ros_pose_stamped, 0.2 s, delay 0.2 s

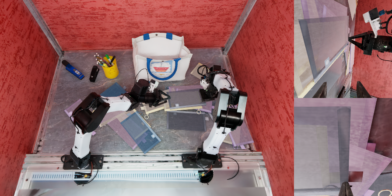R 335 -371 37, 0 0 -100, 14 -99 0, 0. L 316 -135 93, 11 -91 -39, 4 -39 92, 40. Camera -142 -30 982, 47 0 -88, -1 -100 -1
right_pose: {position: {x: 0.3348, y: -0.3712, z: 0.0365}, orientation: {x: -0.998, y: -0.070, z: -0.002, w: 0.000}}
right_gripper: {position: 0.0000}
left_pose: {position: {x: 0.3160, y: -0.1353, z: 0.0930}, orientation: {x: 0.833, y: 0.048, z: 0.036, w: 0.550}}
left_gripper: {position: 0.0403}

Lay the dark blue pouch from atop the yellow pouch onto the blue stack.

right_pose: {position: {x: 0.3305, y: -0.3692, z: 0.0223}, orientation: {x: -0.998, y: -0.064, z: -0.001, w: 0.000}}
left_pose: {position: {x: 0.3169, y: -0.1338, z: 0.0894}, orientation: {x: 0.838, y: 0.052, z: 0.038, w: 0.542}}
left_gripper: {position: 0.0399}
